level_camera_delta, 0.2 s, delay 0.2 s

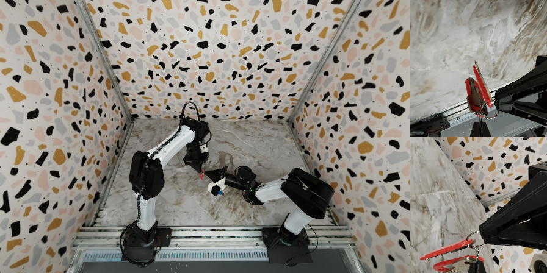R 28 724 385, -93 9 36, 8 -89 45, 2. L -7 703 386, 20 93 -30, 93 -28 -24, 2. Camera 874, 2 76 64, 100 -3 0

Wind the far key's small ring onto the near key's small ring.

R503525485466493489498 L493500509504499502498
